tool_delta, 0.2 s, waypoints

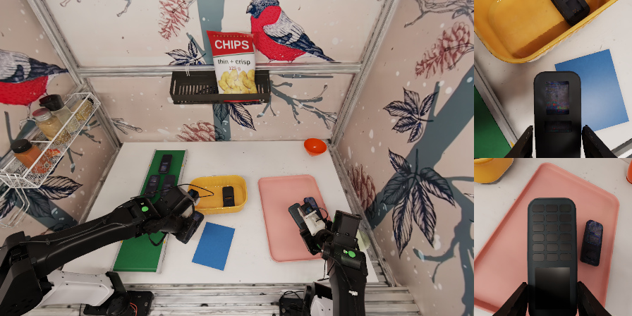R 234 725 342, -16 71 68, 88 -21 43, 45. L -176 729 354, 22 91 34, 87 -3 -49, 46. Camera 847, -1 74 68, 100 1 0

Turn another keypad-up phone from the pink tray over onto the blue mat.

R549462506507525469489 L481453499508495486489
